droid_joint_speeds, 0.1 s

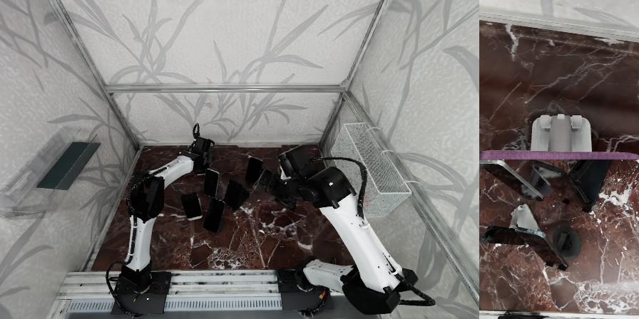R joints 32 69 95 -82 -8 56, 204 -152 333, 39 42 -82, -27 -80 -54, 93. L joints -23 127 100 -19 -27 -23, 564 143 118, 74 17 -65, 20 -98 -2, 93. Camera -123 -57 890, 64 -1 -76, -1 -100 0

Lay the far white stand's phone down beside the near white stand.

[0.00, 0.00, 0.00, 0.00, 0.00, 0.00, 0.01, 0.00, 0.00, -0.01, 0.01, 0.01, 0.00, 0.01]
